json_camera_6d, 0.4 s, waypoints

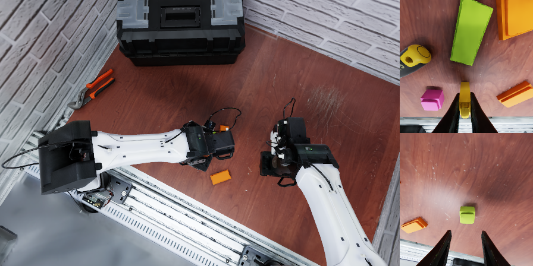R 223 106 681, 0 23 97, 100 9 -3, 49. L -14 84 722, 0 23 97, 90 43 -10, 15. Camera 754, -1 -22 -97
{"right": {"position": [0.223, 0.106, 0.681], "rotation": [0.098, -0.969, 0.228, 0.995, 0.095, -0.026], "gripper": 0.049}, "left": {"position": [-0.014, 0.084, 0.722], "rotation": [0.443, -0.871, 0.212, 0.897, 0.431, -0.099], "gripper": 0.015}}

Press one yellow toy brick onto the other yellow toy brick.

{"right": {"position": [0.221, 0.110, 0.702], "rotation": [0.113, -0.968, 0.225, 0.994, 0.109, -0.029], "gripper": 0.050}, "left": {"position": [-0.014, 0.084, 0.722], "rotation": [0.442, -0.872, 0.212, 0.897, 0.431, -0.099], "gripper": 0.000}}
